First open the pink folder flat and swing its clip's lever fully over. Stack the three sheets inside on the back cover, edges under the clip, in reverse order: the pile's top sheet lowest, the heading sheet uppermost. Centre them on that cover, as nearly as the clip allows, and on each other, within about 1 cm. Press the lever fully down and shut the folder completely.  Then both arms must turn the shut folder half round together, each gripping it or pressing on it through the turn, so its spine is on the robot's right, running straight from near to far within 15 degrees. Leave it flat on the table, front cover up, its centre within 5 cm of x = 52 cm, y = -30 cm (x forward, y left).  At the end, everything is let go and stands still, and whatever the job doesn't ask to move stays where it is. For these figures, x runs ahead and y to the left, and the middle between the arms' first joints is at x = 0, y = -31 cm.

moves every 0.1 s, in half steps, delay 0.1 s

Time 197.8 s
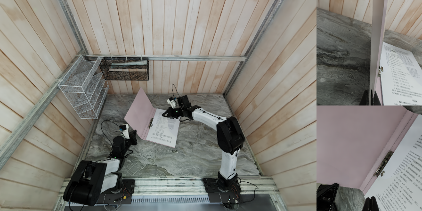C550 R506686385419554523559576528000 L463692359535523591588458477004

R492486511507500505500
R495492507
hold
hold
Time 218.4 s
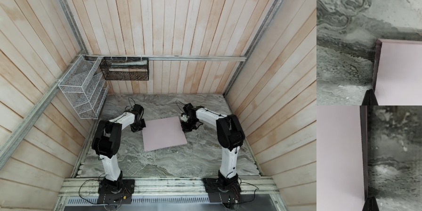C550 R548718366475597494596525512000 L471712377516596522595479525000

R504502476501534496500 L520506503485538491500
R503502484503534496500 L519508497485538491500
R504502490505534497500 L516512487481536493500
R503502492509536497500 L515514480478536496500
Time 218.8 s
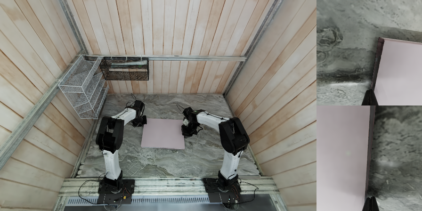C550 R548717356476597492597524497000 L474711385520595523597477507000

R505502495509536495500 L514516480478536498500
R504502499511538496500 L512518476476536500500
R510504504512540492500 L509522473475534502500
R535514508507534483500 L479526468478522512500
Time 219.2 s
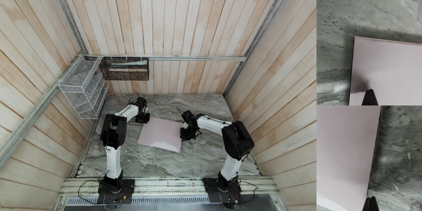C550 R542715350469595494594530485000 L483709389531593518595471488000

R548522504504534478500 L462528471479516517500
R554526503502534474500 L456528472479514519500
R555526497503532472500 L457528481481514519500
R556522505505526472500 L454530474481510519500
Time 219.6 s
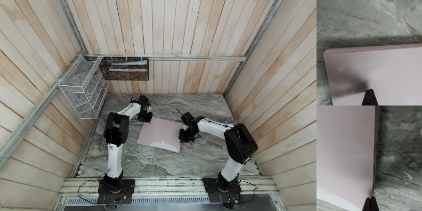C550 R539715347465594496591533474000 L486709391535593514592469477000

R557522512505526472500 L453530468480508521500
R557524512505526472500 L454528470480508521500
R556524507505526472500 L458528475480508521500
R556524505505526472500 L457528477481508519500
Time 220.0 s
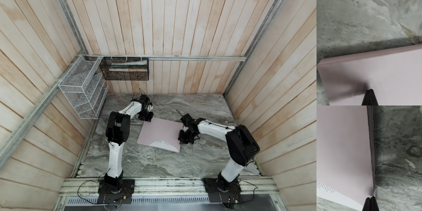C550 R538715344464593496589533467000 L488709392535593512591470470000

R557524510507524471500 L454528472481506519500
R558524516507522471500 L449528467481504519500
R561526520507518471500 L447528465480500521500
R563526525509516471500 L447528465480498521500
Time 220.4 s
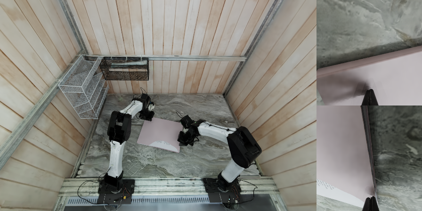C550 R536714342464593497587532463000 L489709393535593511589470465000

R565526525509514471500 L447528467481496519500
R565526525509514471500 L445530466481496519500
R565524525509512471500 L448526469483496519500
R559522524509510471500 L454524474485496518500
